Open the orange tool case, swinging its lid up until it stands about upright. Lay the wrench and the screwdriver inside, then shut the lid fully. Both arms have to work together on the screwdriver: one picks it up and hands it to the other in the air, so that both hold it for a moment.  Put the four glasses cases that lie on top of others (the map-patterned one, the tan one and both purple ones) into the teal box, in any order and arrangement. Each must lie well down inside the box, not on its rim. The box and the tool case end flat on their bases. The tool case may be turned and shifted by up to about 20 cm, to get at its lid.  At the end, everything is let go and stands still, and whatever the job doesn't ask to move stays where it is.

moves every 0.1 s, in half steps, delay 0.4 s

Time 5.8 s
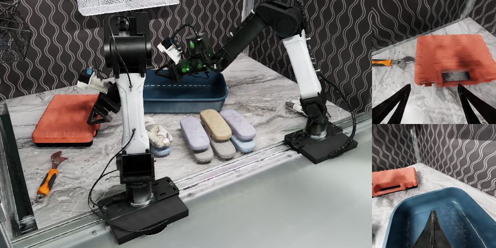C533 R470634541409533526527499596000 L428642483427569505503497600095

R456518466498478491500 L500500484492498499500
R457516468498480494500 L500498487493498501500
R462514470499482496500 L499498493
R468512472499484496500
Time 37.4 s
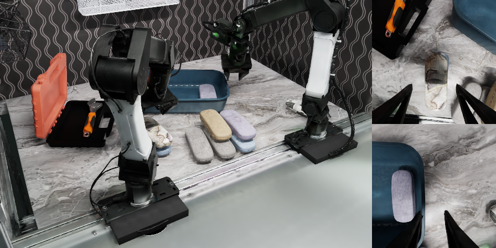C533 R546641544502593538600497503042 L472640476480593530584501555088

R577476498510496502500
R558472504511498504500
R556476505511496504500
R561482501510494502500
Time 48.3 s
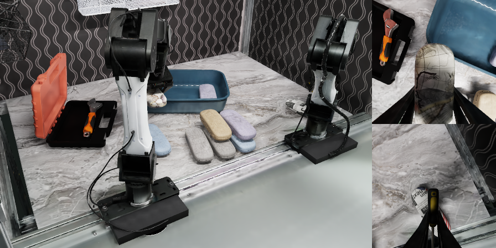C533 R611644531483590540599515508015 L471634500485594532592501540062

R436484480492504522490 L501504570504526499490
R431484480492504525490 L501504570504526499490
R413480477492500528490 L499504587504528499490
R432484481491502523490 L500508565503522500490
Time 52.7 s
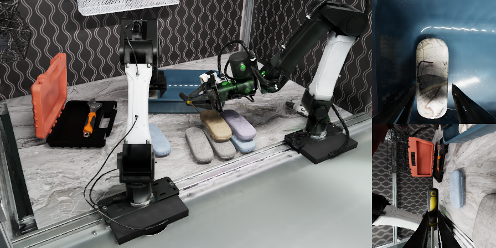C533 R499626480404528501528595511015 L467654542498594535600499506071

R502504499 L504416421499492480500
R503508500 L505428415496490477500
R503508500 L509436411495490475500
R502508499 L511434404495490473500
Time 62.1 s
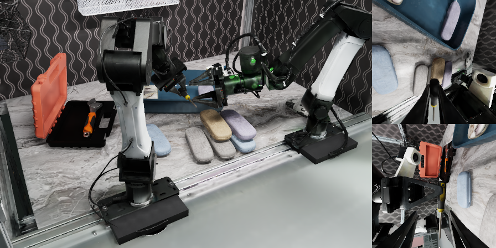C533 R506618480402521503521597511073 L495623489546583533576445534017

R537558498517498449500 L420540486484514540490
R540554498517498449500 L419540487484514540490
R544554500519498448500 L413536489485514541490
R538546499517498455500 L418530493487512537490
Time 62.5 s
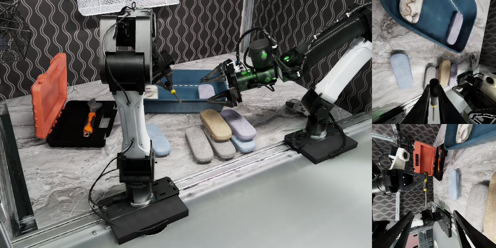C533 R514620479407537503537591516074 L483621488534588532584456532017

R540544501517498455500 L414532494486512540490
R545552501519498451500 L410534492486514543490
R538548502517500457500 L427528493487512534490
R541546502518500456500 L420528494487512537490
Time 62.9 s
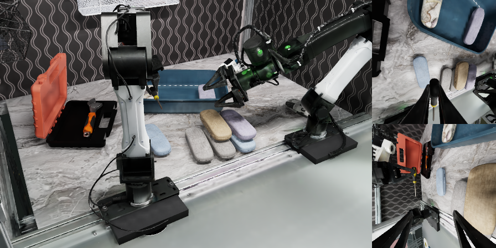C533 R517623478415552504552583521074 L473624487522594526591471529017

R544546503518500453500 L414528496486512540490
R539540504517500457500 L419526497488510536490
R542538504518500456500 L411528499489510540490
R546540506518500453500 L405530501489512543490
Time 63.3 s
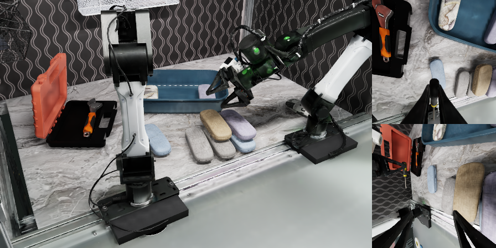C533 R521626477426567507566570528074 L462628487506598521597489523017

R544538505517500457500 L415530501488510539490
R548538507518500453500 L409538498485510541490
R553540508520500449500 L405542496483512543490
R546534506518500456500 L421538493485510536490
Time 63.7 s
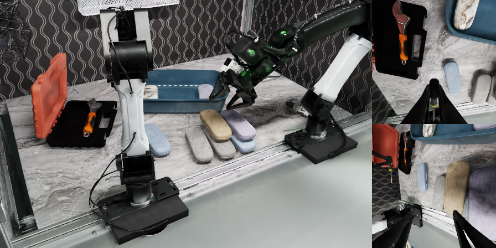C533 R525628476438578510576556533074 L450630487489598518598507518017

R549534509518500456500 L419540503487508534490
R553532510520502455500 L415540514487508534490
R550530510519502458500 L418542517487508532490
R552530509518502459500 L416548524489506530490
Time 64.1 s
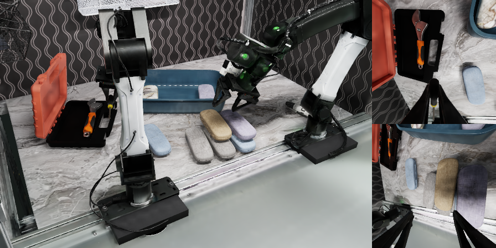C533 R527630475451586514583541537074 L440633488475596516596523513016

R557530509518502462500 L416546531490506529490
R559528511518502462500 L413548539490506529490
R573532507517502465500 L411552543491504526490
R585538505517504467500 L413548549495504525490
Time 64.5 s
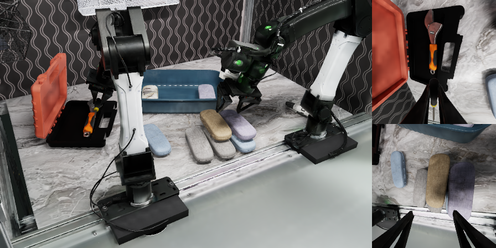C533 R532633474467593518588523541074 L428637491462591514592538507016

R585536505515504472500 L425536544498504523490
R571532514515506474500 L431542536501502520490
R551520520513508481500 L433552532500502518490
R536512522511508488500 L440560524499500514490
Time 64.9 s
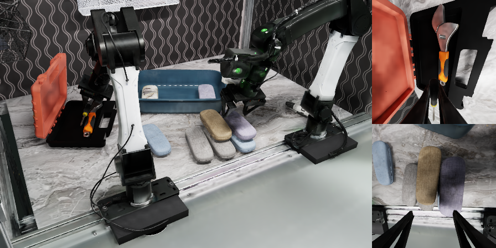C533 R537636472477595521589512544074 L418646496454588510589546502016

R532512520511506488500 L449562517499498511490
R532512520511504488500 L461548509501498507490
R532510520511504488500 L470534507501498507490
R530508517509502489500 L476526502499498506514
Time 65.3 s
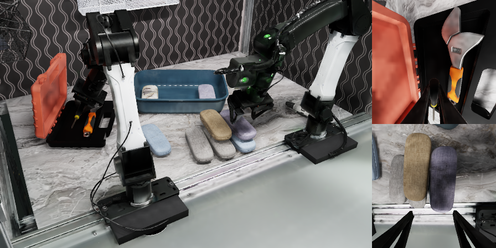C533 R542639472482596523590507543074 L410653501449585511586551499017

R519504510506502492500 L482526497498498504514
R511502507 L488520495498496504513
R504500502 L492516491
L504502486496496501500
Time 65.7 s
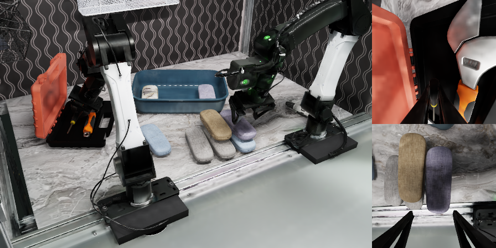C533 R545640473486595526591502542074 L406658503447584513585553500017

L514488483494496502500
L513488481494496502500
L516474482497494503500
L516466484500494503500
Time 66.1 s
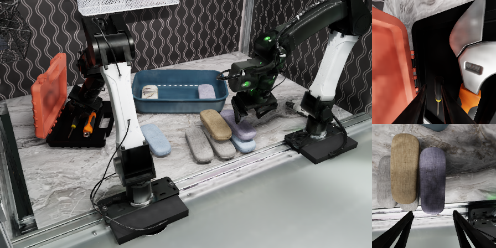C533 R546640474488595528591500541074 L406658504447584514584554500030

L516466482500494503500
L513470484500494503500
L510476484498494504500
L509482482497494503500
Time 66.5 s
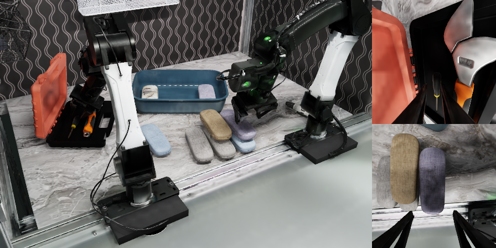C533 R546640474488595528591500541074 L408656503447584512585553498030

L507482484498494504500
L507480486498494504500
L505478488500494503500
L504482489500494503500
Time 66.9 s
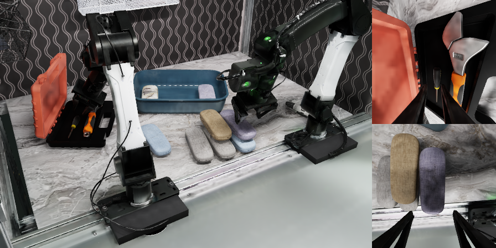C533 R546640474488595528591500541074 L411652502447584513585553498030

L499486490501494504500
L496488493501494504500
L495490494501494504500
L495490494501494504500
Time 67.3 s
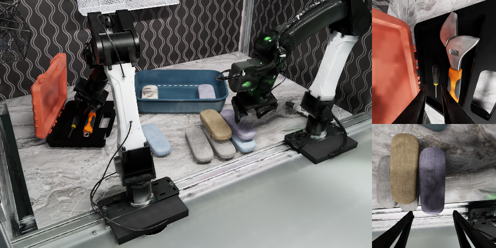C533 R546640474488595528591500541074 L413650501448584512585553498030

L495490494501494504500
L496490495501496504500
L497492497
hold
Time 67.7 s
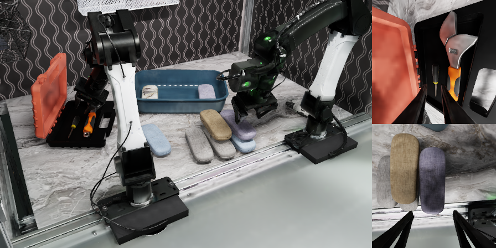C533 R546640474488595528591500541074 L413650501448584511585553498030

hold
hold
L502504499
L502504499
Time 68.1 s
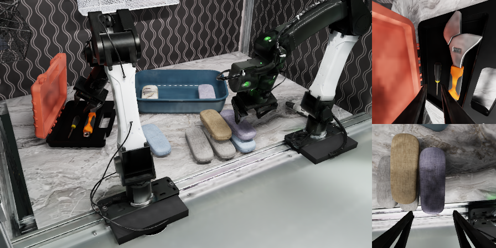C533 R546640474488595528591500541074 L412648501446583511584555500030

L502504499
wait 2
L502504499
L502504499
R498522501 L507508505503500485500
R500542503 L515514511504500471500
R500556503 L520518517507502458500
R500556503 L522522523509502451500
R493546501 L525536518506502445500
R492538499 L533546514503502441500
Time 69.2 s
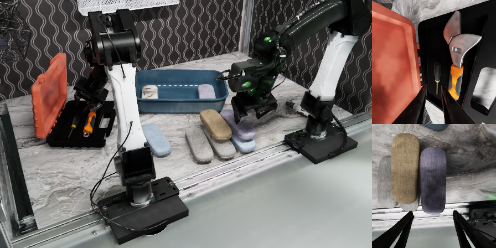C533 R546641474487595528591500541074 L413648501447584511585553500030

R492534499 L536548512501502442500
R494532499 L534544513502502446500
R497524503 L530546508501502457500
R497514503 L526552507500502466500
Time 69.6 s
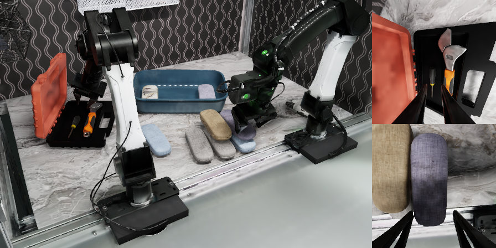C533 R547650474488595528591499542074 L415648505467593517594533503030

R497508503 L521554503499502477500
R500506503 L513554503499502483500
R504506505502500499495 L507552502500500487500
R504506505500500497495 L504556499498500488500
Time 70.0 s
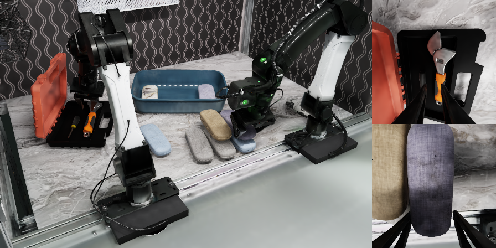C533 R546653474487595528591500542074 L418651506483597519599516503030

R504504505500500497460 L505550496498500491500
R503502503502500499460 L503542497498500491500
R501502502502500499460 L503532497498500491500
R503502503502500499460 L502528499498500491500
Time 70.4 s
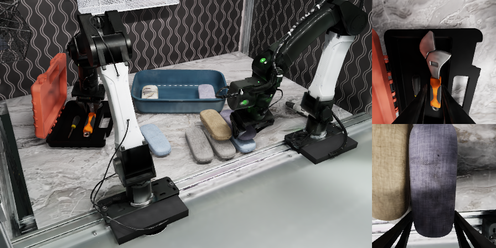C533 R546653474487595527591501542069 L419655507488597519599511502030

R503502503502500499460 L503530497498500491500
L503530497498500491470
L502526496498500494470
L503518497499500496479
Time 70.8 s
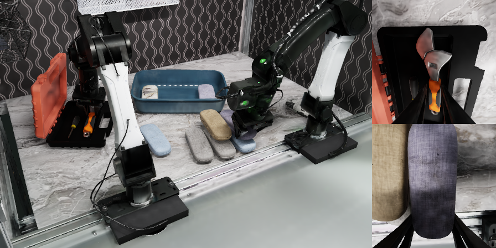C533 R546653474487595527591501542060 L419657507489597519599511502030

L502518496499500496479
L503518497499500496479
R501472502 L503518497
R501442502 L503518497
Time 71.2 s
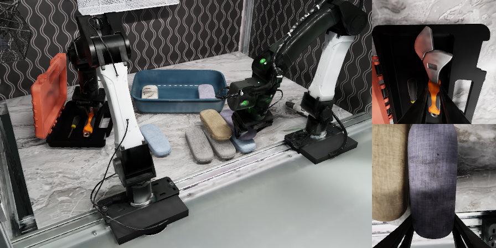C533 R546653474487595528591500542060 L419658507490598519600510503022

R499412506 L501516489
R491390505 L500516479
R492406506497500505490 L499516477
R494414521 L497520469490502498490
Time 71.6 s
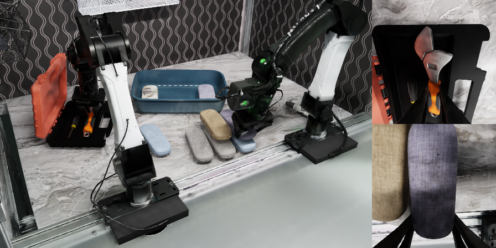C533 R547653474489595529591498542060 L419658507491598520600509503022

R493418535 L494522458480502498490
R491432526 L493528457475504498490
R492450512499498506490 L493532454469504500490
R500470503499496506490 L497532456469504500490
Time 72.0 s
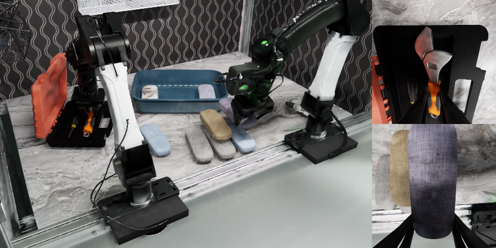C533 R545640475488595528591499542060 L419658507492597522600508503022

R499474498498498507490 L498532457472502500490
R496474498496498508490 L500532456473502502514
R495474497498498510490 L500532456476502502513
R493476498496500508490 L500532456476502502512
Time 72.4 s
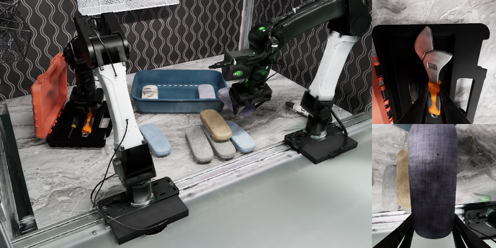C533 R544635479491595529591496541060 L418658506494598520600506501022

R492484496498500507490 L500510469484502503500
R493492498 L500498479490502503500
L499498480490502503500
L500498482490500503500
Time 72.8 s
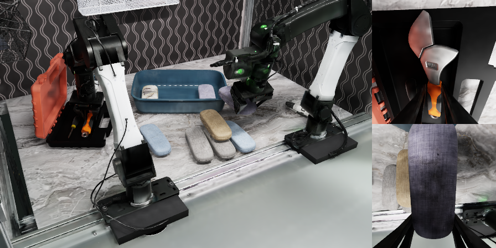C533 R544633479489595528591498542060 L418662504495599513600505500034

L502498483491500502500
L502468490497500505500
L505438496503502510500
L504430505508502509500
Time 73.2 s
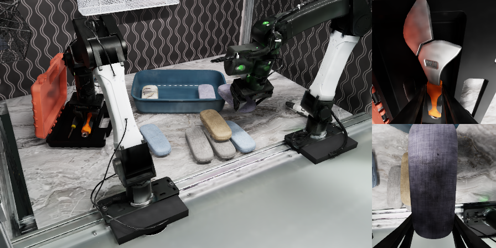C533 R544632479488595528591500542060 L418662502493599511600507499034

L500404521518504516500
L496384539529506523500
L496388545531506521500
L494384549533506527500
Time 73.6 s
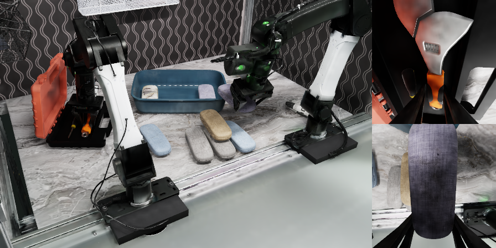C533 R544632479488595528591500542060 L418661496491600501600509499034

L493382548533506530500
L493392548533506527500
L491382549536508530500
L489376549537508535500
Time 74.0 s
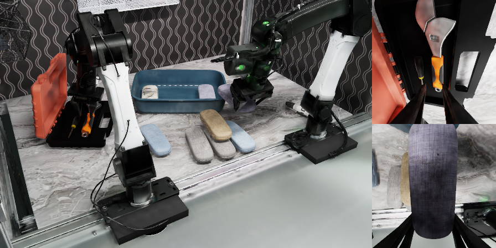C533 R544632479488595528591500542060 L417649496481598504598519496034

L490392547534508529500
L484386547537508532500
L474380547539508535500
L474390547538508530500
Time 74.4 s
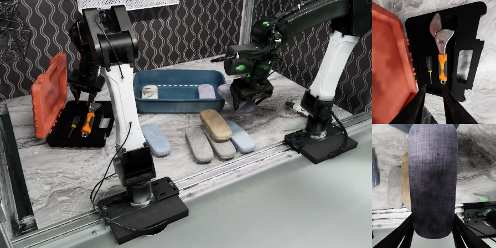C533 R543632479487595528591500542060 L417638497469594510594532494034

L463386546541510534500
L458390543541510534500
L454394541541510534500
L454400538540510532500
